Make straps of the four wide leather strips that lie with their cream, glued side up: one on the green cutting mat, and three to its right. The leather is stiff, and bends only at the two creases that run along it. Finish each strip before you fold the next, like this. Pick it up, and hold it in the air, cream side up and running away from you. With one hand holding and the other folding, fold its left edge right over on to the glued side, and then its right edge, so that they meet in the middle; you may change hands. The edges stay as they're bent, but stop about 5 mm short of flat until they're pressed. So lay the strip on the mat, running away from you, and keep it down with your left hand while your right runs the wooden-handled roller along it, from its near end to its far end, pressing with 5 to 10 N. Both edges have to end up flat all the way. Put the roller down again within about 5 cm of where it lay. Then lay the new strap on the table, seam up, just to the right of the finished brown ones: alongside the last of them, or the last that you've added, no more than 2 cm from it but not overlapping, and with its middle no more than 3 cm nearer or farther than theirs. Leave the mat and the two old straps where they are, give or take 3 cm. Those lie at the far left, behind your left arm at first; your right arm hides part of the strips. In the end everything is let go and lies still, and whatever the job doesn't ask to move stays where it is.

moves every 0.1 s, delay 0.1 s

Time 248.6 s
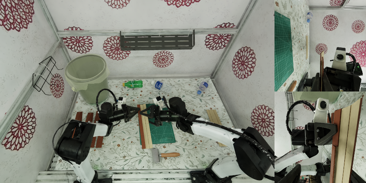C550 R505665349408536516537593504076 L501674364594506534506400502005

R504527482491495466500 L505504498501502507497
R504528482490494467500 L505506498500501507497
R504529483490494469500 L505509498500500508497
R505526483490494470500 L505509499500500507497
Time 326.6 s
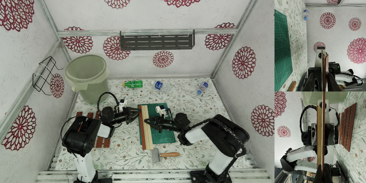C550 R509675348402500519500600500002 L503676363595499532499400498023

L500502500
hold
hold
hold
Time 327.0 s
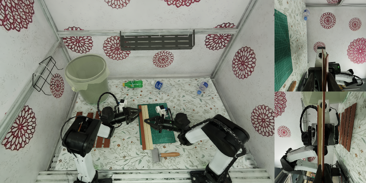C550 R509675348402500519500600500002 L503677363595499532499400499023

hold
hold
L498496502500500500478
L497491502500500500478
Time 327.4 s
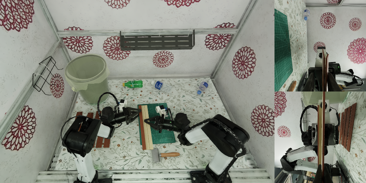C550 R509675348402501519500600499002 L503677363595499532499400498016

R500496500 L497492502499500500492
R500495500 L497492502
R500495500 L498492502
R500496500 L499492502
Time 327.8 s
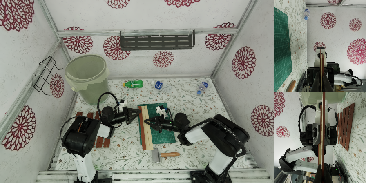C550 R509676348402501519501600499002 L503677363595499532499400501004

R500496500 L499492502
R500496500 L498492502
R500496500 L498493501
R500497500 L498494501
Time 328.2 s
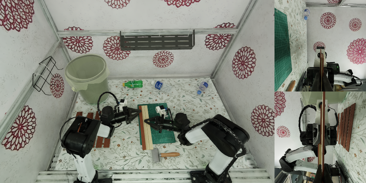C550 R509675348402500520501600500002 L504676363595499532499400500004

L499496501
L499497501
L499498501
L498498500
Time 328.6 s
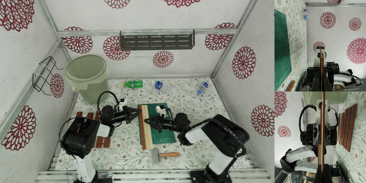C550 R509675348402499520500600501002 L504675363595499531499400499005

L498498500
L499499500
L499499500
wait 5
R498499500499499496540
R497498499499498491540 L499499500500499501497
R497500499498498483540 L500499500500499503497
R499514498494498474536 L504499498500500504497
R499520497493498469528 L504503499499500506497
